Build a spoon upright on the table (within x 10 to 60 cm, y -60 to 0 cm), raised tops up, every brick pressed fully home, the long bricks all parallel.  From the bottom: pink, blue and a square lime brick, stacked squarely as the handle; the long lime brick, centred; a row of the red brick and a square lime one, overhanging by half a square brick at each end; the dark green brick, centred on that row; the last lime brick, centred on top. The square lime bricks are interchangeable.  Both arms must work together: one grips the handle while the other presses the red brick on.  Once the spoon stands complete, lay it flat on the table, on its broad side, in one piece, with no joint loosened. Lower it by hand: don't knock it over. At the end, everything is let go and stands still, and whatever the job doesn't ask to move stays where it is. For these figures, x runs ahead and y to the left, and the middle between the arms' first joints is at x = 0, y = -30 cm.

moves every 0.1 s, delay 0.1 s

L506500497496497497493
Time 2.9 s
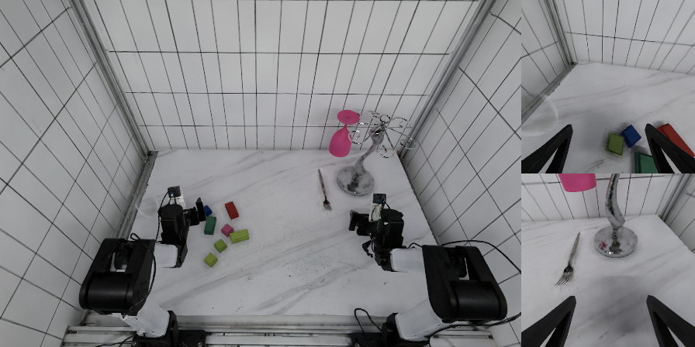C549 R595704380503548588600503494094 L437696389492535593599493512093

L511500494492495495493
L520497490485489490482
L525491489480484487486
L529494484473478483476
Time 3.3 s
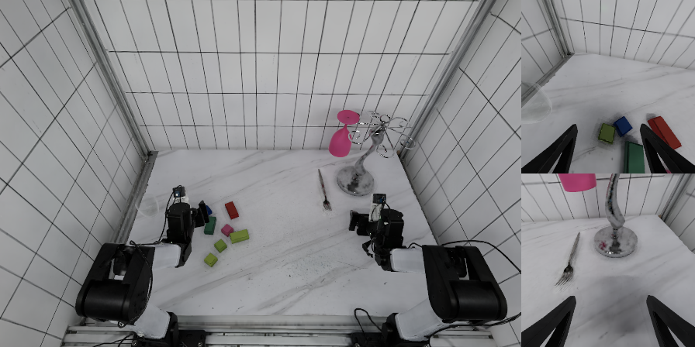C549 R595704380503548588600503494094 L443697387492545589598489515077

L528506474466473481483
L526520464460471481484
L524528458456470481492
L523537455454469482495
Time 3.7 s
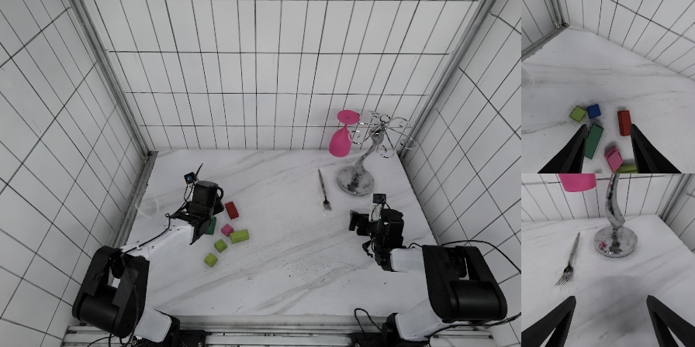C549 R595704380503548588600503494094 L457690386491563577592475531054

L524538452454470483500
L522536454459473484500
L520532457463477486500
L513526464474483491500
